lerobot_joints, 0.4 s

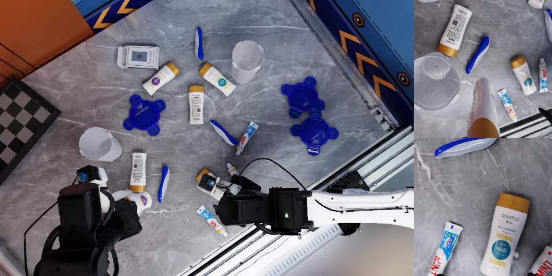R joints 58 73 48 -36 8 26, 182 -60 118, 38 33 -87, 52 -85 -10, 55. L joints -29 92 103 -84 11 -21, 274 120 267, 16 -31 -94, -20 -94 28, 21. Camera 216 -34 1023, 12 -8 -99, -56 -83 0
{"right_j1.pos": 57.5, "right_j2.pos": 72.7, "right_j3.pos": 47.9, "right_j4.pos": -36.3, "right_j5.pos": 8.4, "right_j6.pos": 26.2, "right_grip.pos": 59, "left_j1.pos": -29.0, "left_j2.pos": 92.1, "left_j3.pos": 103.1, "left_j4.pos": -83.8, "left_j5.pos": 11.1, "left_j6.pos": -20.6, "left_grip.pos": 23}

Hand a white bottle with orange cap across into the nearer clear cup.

{"right_j1.pos": 58.0, "right_j2.pos": 80.3, "right_j3.pos": 53.7, "right_j4.pos": -44.6, "right_j5.pos": 12.1, "right_j6.pos": 36.3, "right_grip.pos": 60, "left_j1.pos": -28.1, "left_j2.pos": 96.2, "left_j3.pos": 108.4, "left_j4.pos": -90.4, "left_j5.pos": 2.0, "left_j6.pos": -19.9, "left_grip.pos": 0}
